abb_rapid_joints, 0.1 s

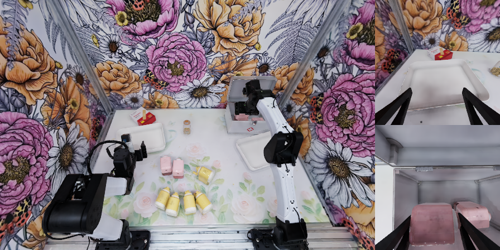R joints 4 148 149 -63 3 4, 599 -270 131, 48 -2 -88, -2 -100 1, 77. L joints 0 90 19 55 -6 -1, 389 323 116, 95 11 -28, 11 -99 -1, 93. Camera -62 58 798, 65 -1 -76, -1 -100 0
T_ROB_R: MoveAbsJ [4.0,147.7,149.2,-62.8,2.8,3.8], vmax, fine, tool0;
T_ROB_R: g_MoveTo 77.0;
T_ROB_L: MoveAbsJ [0.3,90.2,19.3,54.8,-6.0,-1.1], vmax, fine, tool0;
T_ROB_L: g_MoveTo 92.9;

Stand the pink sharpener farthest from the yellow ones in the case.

T_ROB_R: MoveAbsJ [3.7,151.4,150.1,-63.4,2.0,3.9], vmax, fine, tool0;
T_ROB_R: g_MoveTo 59.6;
T_ROB_L: g_MoveTo 93.0;
